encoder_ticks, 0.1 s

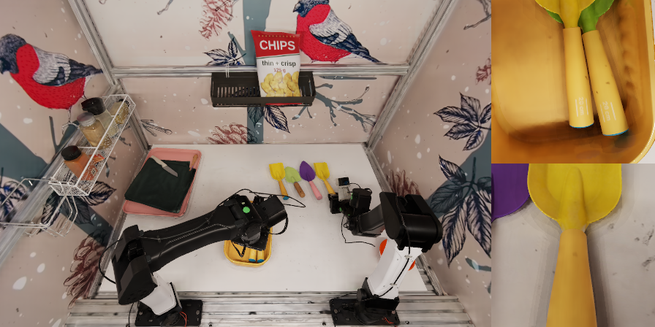R joints -6 110 32 46 -13 -8, 426 -311 16, 85 14 -51, 16 -99 -1, 26. L joints -61 89 78 -70 -9 -45, 173 47 157, 22 -5 -97, -27 -96 -1, 32. Camera -130 61 874, 65 0 -76, 0 -100 -1
1985,3298,2413,2575,1904,1962,26,1354,3064,2941,1253,1942,1538,32

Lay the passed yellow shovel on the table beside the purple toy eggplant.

1985,3294,2417,2562,1904,1961,46,1410,3136,2947,1292,1985,1560,33
